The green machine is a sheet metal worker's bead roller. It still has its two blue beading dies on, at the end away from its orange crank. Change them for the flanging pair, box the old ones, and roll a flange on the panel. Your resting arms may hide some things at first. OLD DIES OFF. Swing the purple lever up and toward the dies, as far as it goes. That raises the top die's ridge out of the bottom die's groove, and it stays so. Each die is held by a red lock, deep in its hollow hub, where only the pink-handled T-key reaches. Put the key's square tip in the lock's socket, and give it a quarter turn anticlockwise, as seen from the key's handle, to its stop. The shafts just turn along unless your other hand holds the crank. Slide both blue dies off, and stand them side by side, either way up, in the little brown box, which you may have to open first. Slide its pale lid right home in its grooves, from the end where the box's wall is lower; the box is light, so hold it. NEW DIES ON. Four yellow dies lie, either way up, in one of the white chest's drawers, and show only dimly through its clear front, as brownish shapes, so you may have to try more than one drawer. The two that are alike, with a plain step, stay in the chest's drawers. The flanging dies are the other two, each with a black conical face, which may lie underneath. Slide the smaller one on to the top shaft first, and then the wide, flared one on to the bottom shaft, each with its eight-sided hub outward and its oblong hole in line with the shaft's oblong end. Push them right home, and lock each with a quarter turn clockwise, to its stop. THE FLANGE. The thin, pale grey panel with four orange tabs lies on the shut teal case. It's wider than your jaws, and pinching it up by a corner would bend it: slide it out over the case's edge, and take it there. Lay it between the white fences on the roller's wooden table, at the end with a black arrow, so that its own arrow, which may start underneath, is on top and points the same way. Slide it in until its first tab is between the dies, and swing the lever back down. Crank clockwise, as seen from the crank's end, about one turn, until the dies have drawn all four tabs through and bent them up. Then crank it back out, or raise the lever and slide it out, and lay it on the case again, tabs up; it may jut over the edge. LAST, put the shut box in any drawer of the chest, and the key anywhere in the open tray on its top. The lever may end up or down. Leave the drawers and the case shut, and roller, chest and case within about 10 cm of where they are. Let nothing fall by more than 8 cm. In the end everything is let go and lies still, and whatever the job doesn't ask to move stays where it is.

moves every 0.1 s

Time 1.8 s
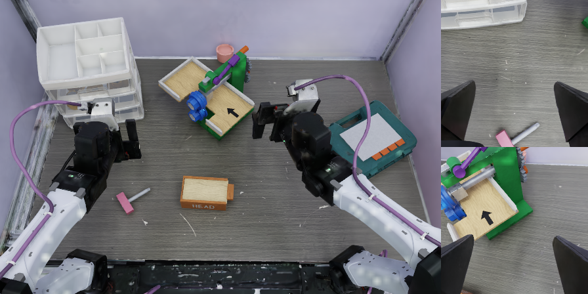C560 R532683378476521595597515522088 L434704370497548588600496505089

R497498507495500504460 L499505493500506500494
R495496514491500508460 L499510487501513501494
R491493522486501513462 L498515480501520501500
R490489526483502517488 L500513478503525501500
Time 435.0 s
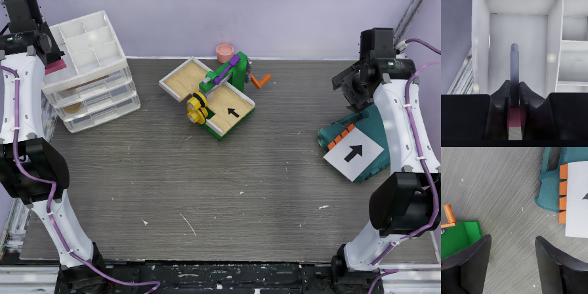C560 R580688393520582554556536425050 L388678417464563569588499547010

L501503502
L501504502
L501505501
L501507501
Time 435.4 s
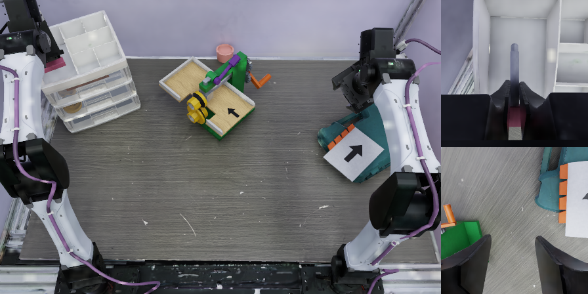C560 R580688393520582554556536425050 L388677418463562570588499547010

L502508500
L501507500
L501504499
L501503499
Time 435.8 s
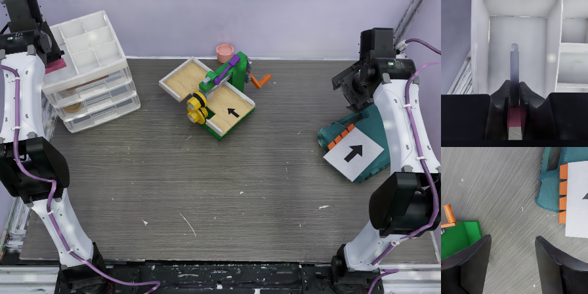C560 R580688393520582554556536425050 L388679418464563569588499547010

L501503499
L500512500
L498519501500500501492
L498520502
L498514503503501501492
L498499506507501502492
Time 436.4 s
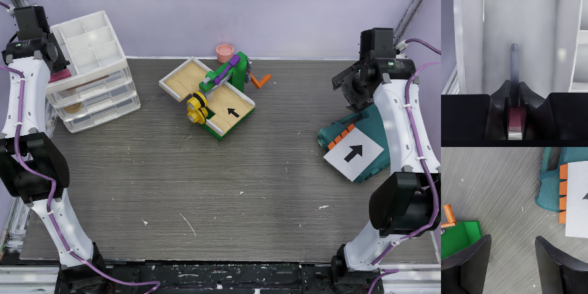C560 R580688393520582554556536425050 L388689418464567565588501547010

L498496506508501503492
L498492504508501503492
L498487502507501503492
L499490500506501502492
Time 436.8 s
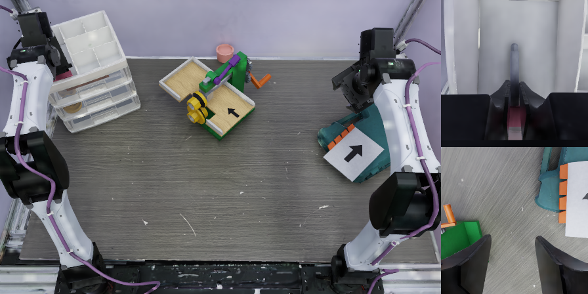C560 R580688393520582554556536425050 L388692419464564568588500547010

L499493499505501502492
L499495498504501502492
L500498498503501501492
L499498498
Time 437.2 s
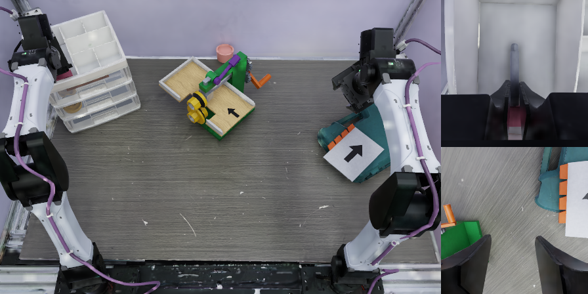C560 R580688393520582554556536425050 L388692420463562569588500547010

L500498497
L500498496
L500498496
L500499496
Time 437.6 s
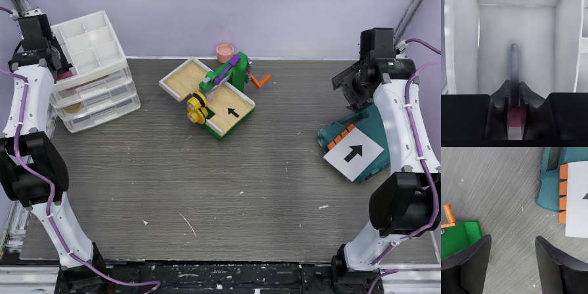C560 R580688393520582554556536425050 L388691420463561570588499547010

L500499495
L500499495
L499499496
L499499496
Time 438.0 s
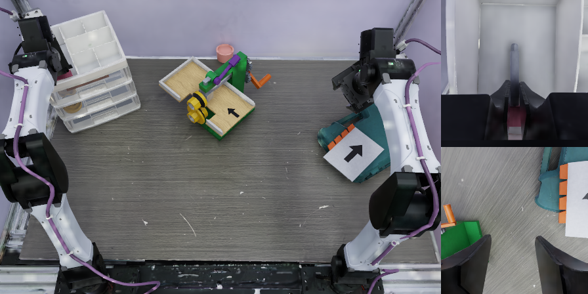C560 R580688393520582554556536425050 L388691420463561571589500546010

L499499497
L499499497
L499499498
L499499498
L499499498
L499499499
hold
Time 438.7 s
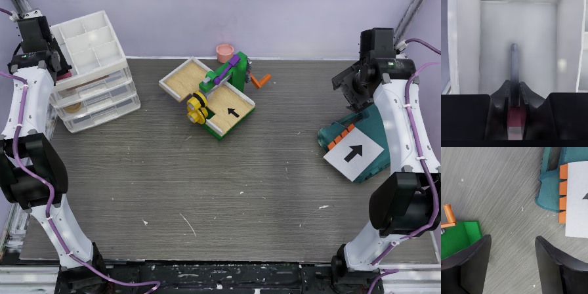C560 R580688393520582554556536425050 L388691419464561570589500546010

hold
hold
L500499500500499501514
L500499500500499501507
L500499500500500500505
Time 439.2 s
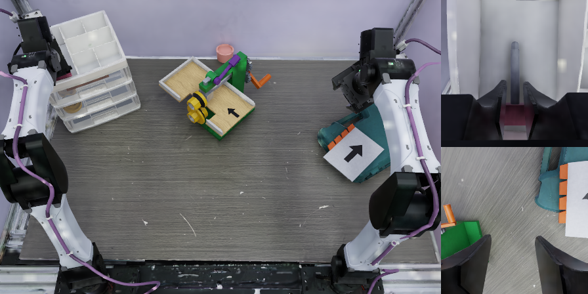C560 R580688393520582554556536425050 L388692418464562570589500546018

L500497502
L500497502
L500497502
L500497502
L500497502501500500512
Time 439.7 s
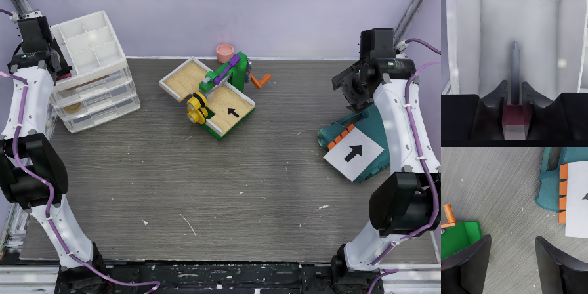C560 R580688393520582554556536425050 L388692418464562570589500546017

L500497502501500500512
L500497502501500500509
L500497502
L500497502
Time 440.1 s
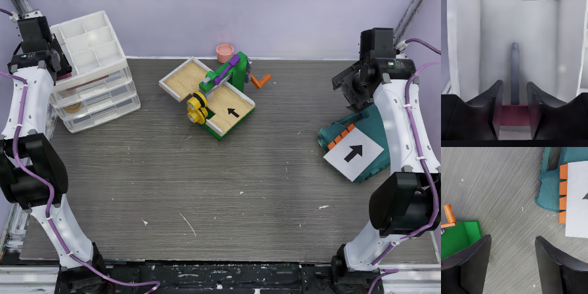C560 R580688393520582554556536425050 L388692418464562570589500546027

L500498502
hold
hold
L501491499
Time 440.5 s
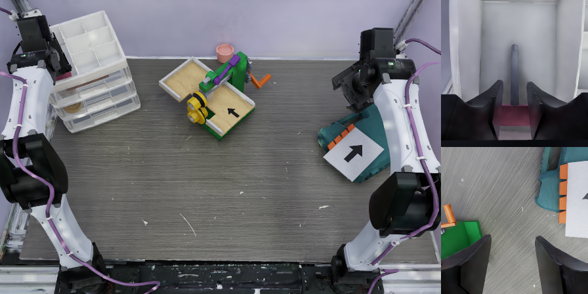C560 R580688393520582554556536425050 L388691419464561570589500546027

L502480497
L505468492
L507463487
L511463479
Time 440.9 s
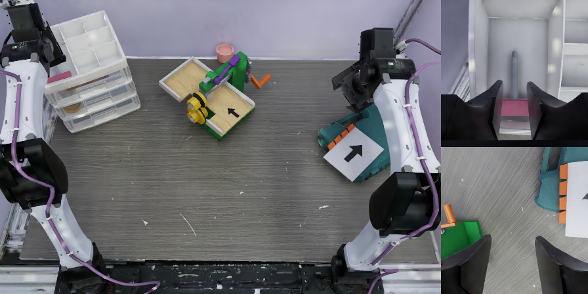C560 R580688393520582554556536425050 L388680418463559572589499546027

L515461473497500499500
L518467467496499499540
L520474462497499500540
L518486470497499499531
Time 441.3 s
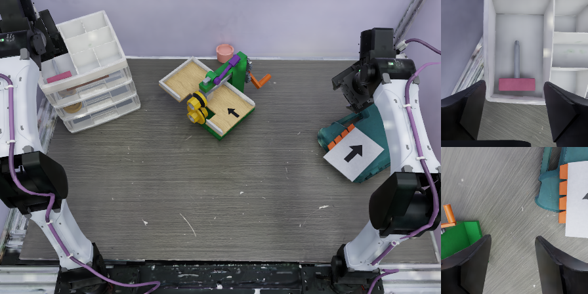C560 R580688393520582554556536425050 L391667410463559572589499546067

L517493473497499499505
L514502476496499499500
L514510478495499499500
L512511483495499499500
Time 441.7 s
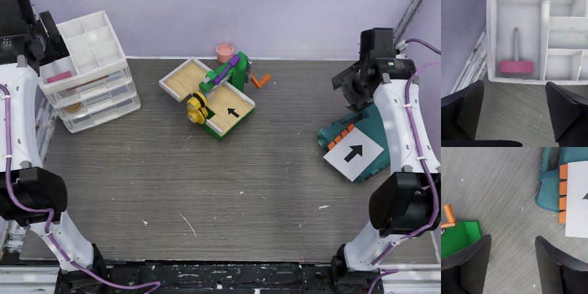C560 R580688393520582554556536425050 L394663403463559572589500546070

L511507485497498499500
L510506488497498499500
L510507487497498499500
L509507488497499499500
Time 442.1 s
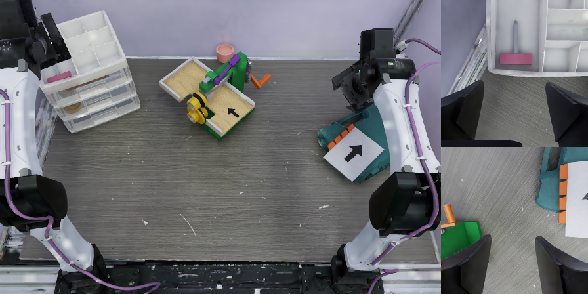C560 R580688393520582554556536425050 L396662400463559572589499546070

L509508488497499499500
L508508489497499499500
L509508489497499499500
L508509492497499499500
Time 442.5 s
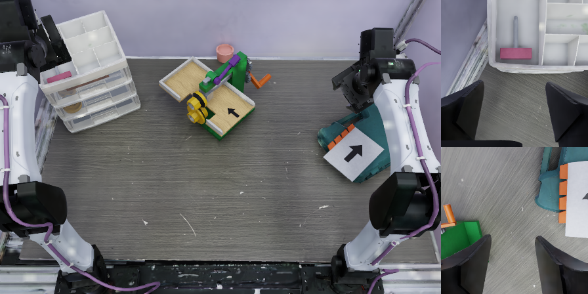C560 R580688393520582554556536425050 L397661398463559572589499546070

L506510494497498499500
L505511496497498499500
L505512497497498499500
L505512498496499499500
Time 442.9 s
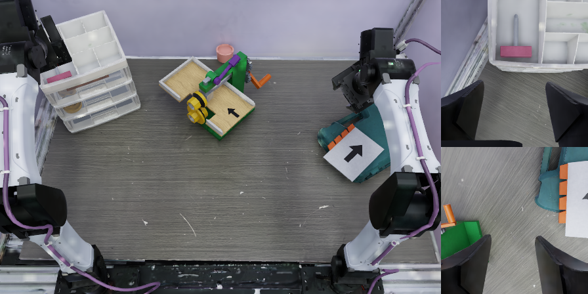C560 R580688393520582554556536425050 L398661397463559572589499546070

L505512498497499500500
L504510498
L501507499
hold
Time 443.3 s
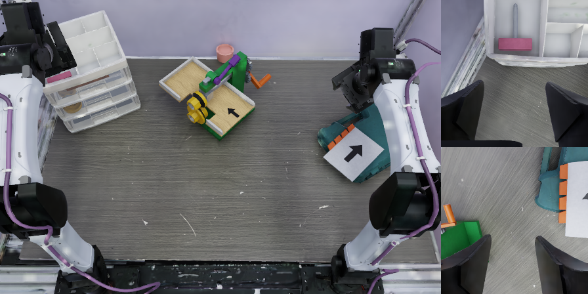C560 R580688393520582554556536425050 L399664396463562569588501547070

L499496501
L499496501
L500496501
L500496501
L500497502
L500497502
L500498502
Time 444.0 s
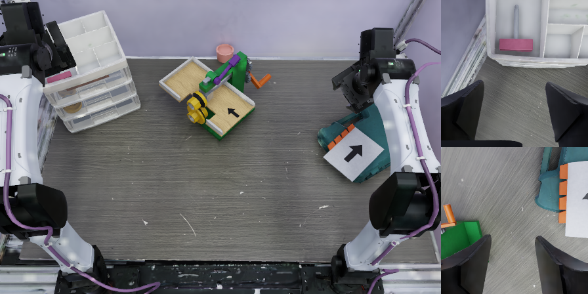C560 R580688393520582554556536425050 L399664396462561569588501547070

L500498502
L500498501
hold
hold
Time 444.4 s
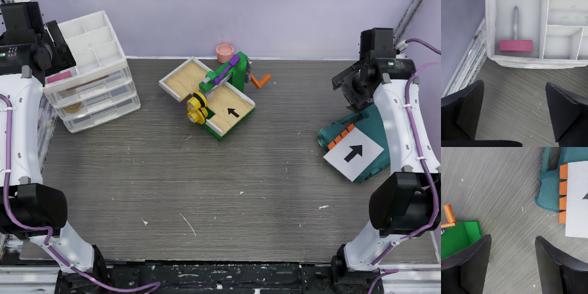C560 R580688393520582554556536425050 L399664396462561570588500547070

hold
hold
hold
hold
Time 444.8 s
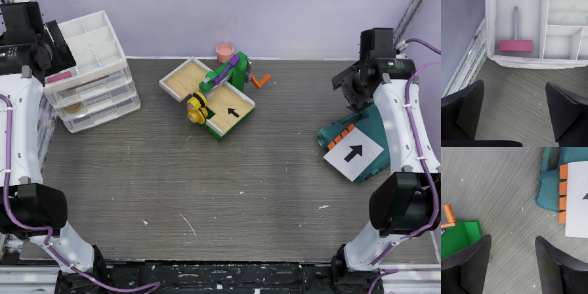C560 R580688393520582554556536425050 L399664396462561570588500547070

hold
hold
hold
hold
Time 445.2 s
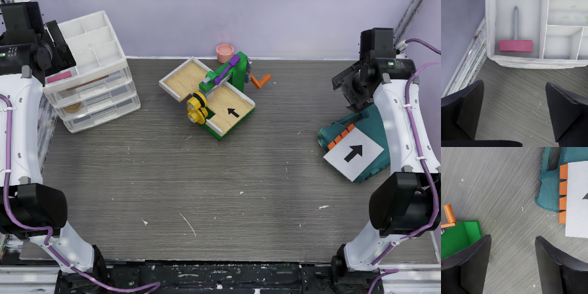C560 R580688393520582554556536425050 L399664396462561570588500547070

hold
hold
hold
hold
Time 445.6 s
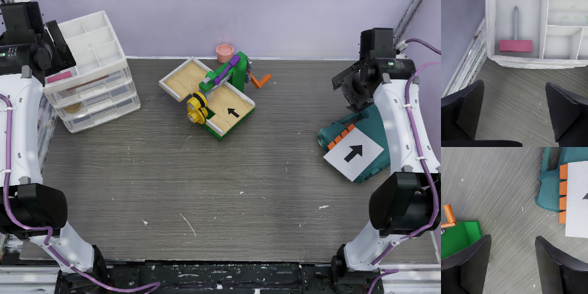C560 R580688393520582554556536425050 L399664396462561570588500547070

done
